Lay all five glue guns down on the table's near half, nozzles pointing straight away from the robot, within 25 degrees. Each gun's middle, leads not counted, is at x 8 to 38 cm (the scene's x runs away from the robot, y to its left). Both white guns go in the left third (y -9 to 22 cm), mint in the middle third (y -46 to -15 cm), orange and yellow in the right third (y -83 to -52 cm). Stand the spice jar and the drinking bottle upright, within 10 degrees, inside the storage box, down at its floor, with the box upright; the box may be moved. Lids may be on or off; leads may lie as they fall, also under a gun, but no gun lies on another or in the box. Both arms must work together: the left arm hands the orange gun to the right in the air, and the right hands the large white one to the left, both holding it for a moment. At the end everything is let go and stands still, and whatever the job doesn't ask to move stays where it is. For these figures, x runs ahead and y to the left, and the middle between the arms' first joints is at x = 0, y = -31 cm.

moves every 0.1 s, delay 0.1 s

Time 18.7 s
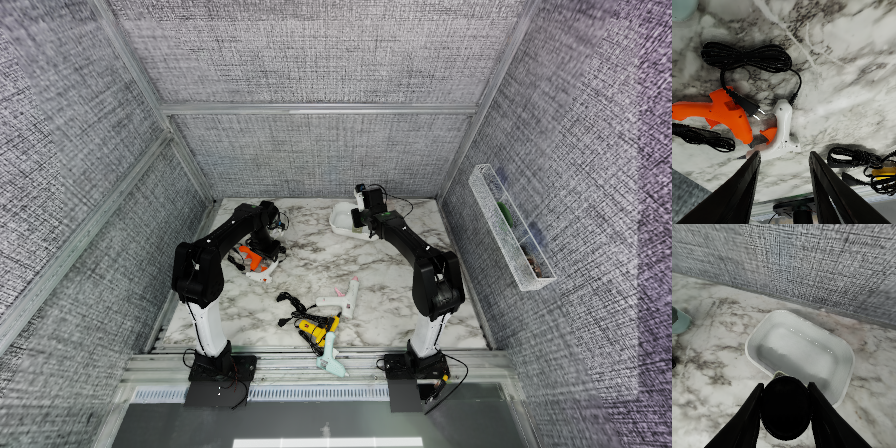C551 R520674409477564573595499530041 L433700372500600498590499456052

R500502501
R500505499
R500505499
R500505499
R500505499
R500505499
R500505499
R500505499
R500505499
R500505499
R500505499
R510504511499503500490 L501516500
R520504522499505500490 L501531499
R530503532499508500490 L501544499
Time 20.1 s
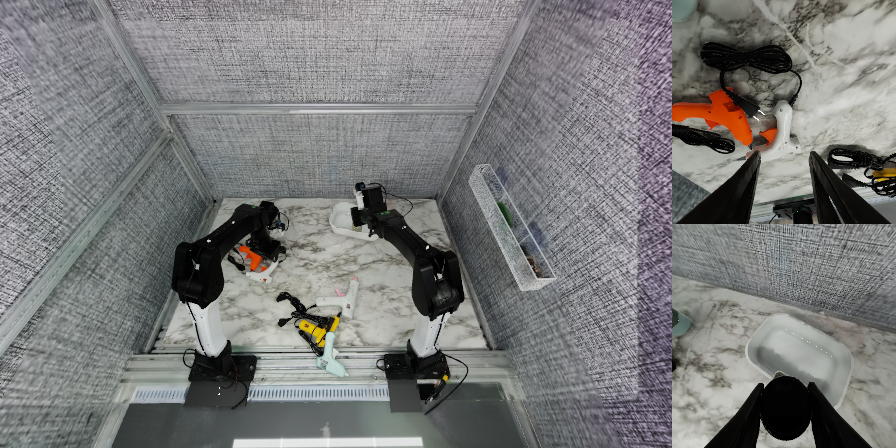C551 R519674411477564573595499530041 L433703372500600498590499456052

R537501536500509500490 L502547501
R540501536500509500490 L503540505
R537503534499509500490 L503532507503500498500
R525523523499506500490 L503518508503500498500
R516543511499503500490 L503510506
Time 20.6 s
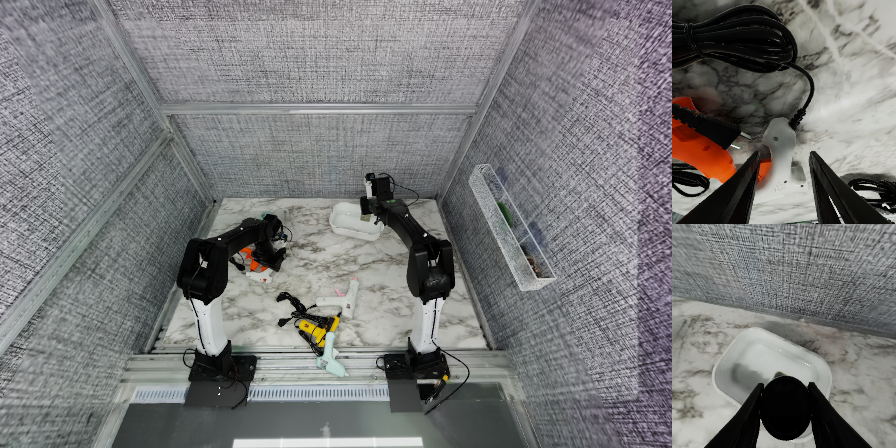C551 R532677426486564576598499519041 L433717371500600497590499456052

R509555502 L502505504
R506557502 L501504501
R504543505 L500504499
R504528507504501502490 L500504498
R504510508506501502490 L500504498
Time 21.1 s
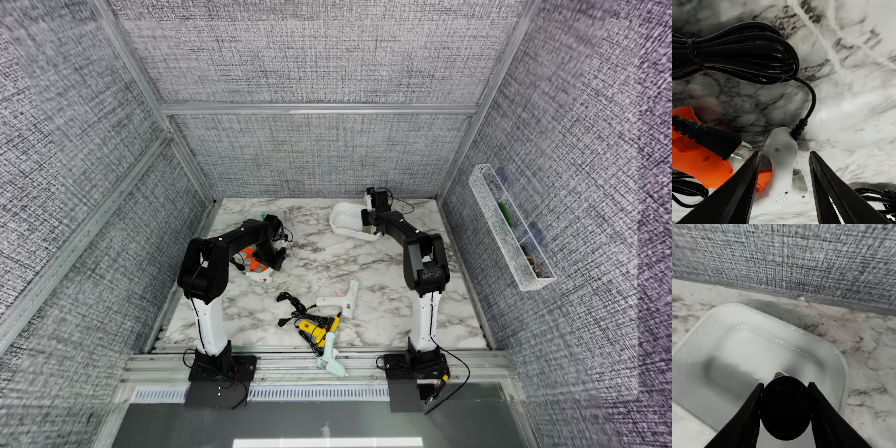C551 R533695425487567573598498519041 L434718373500600499590499456052

R504505505504501502490 L500503498
R504505503 L500502498
R504505501
R505506501
R505506500
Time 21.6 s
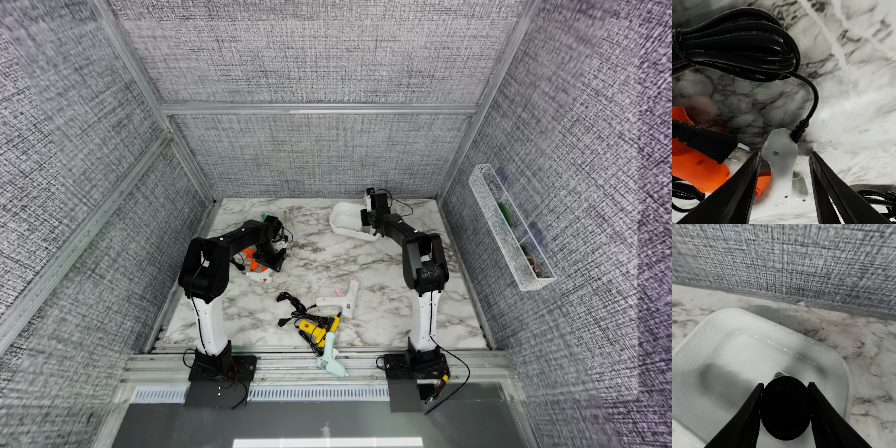C551 R533695426487565575598499519041 L433719372500600497590499456052

R505506500
R505504500
R503504499
R501504499
R500503498
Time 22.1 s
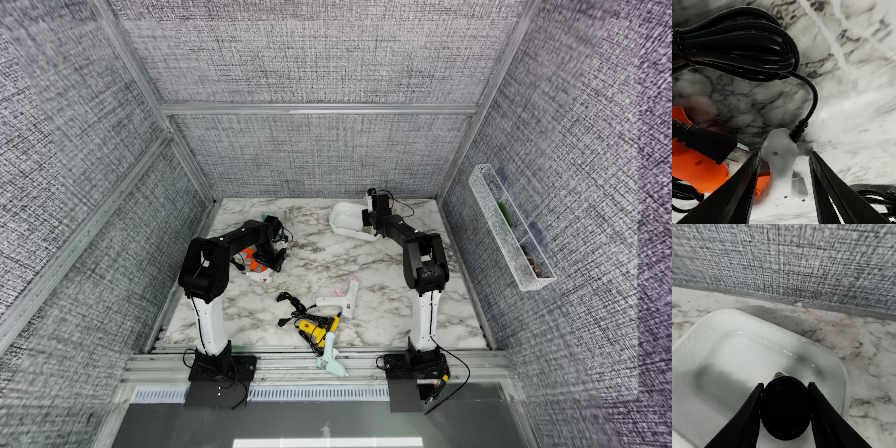C551 R534696427487564576598499518041 L433719372500600497590499456052

R500503498
R500503498
R500503498
R500503498
R500503498
R500503498
R500503498
R500503498
R500503498
R500503498
R500503498
R499503498
R500503498
R500503498
R500503498499500500527 L500499501500500500460
R500503498499500500527 L500499501500500500460
R500503498499500500524 L500499501500500500467
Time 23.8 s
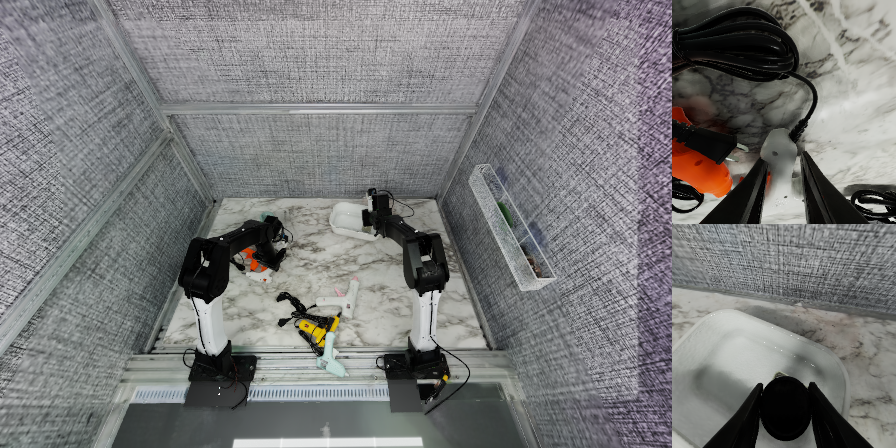C551 R534697426487564576598500518066 L434719372500600497590499456025

L500499501501500500476
R500497502 L500499501501500500476
R500497502 L500499501501500500476
R500497502
R500497502
R502483493
R503469483
R506452471 L500481500
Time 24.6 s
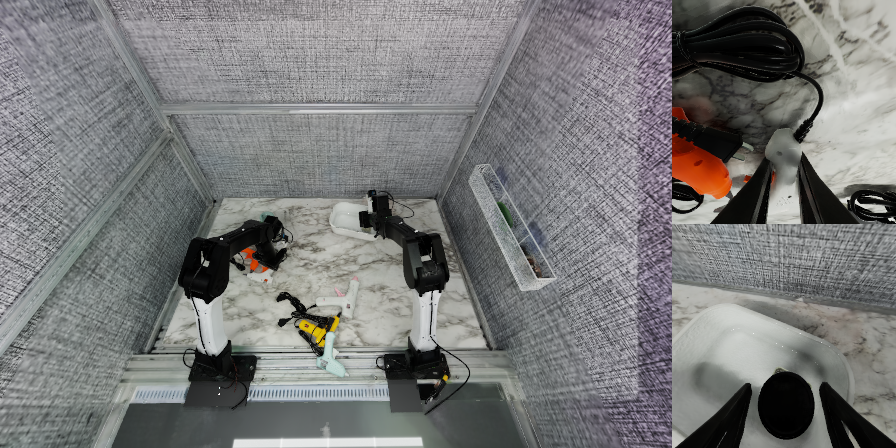C551 R535698425487566574598500518067 L434719372500600497590499456026

R507435462 L500464500500501501490
R508442457504500500500 L498440499501511500490
R509462453503500500500 L496422498502520500490
R507487465 L493416490501534500490
R504498480 L490418482498544501490
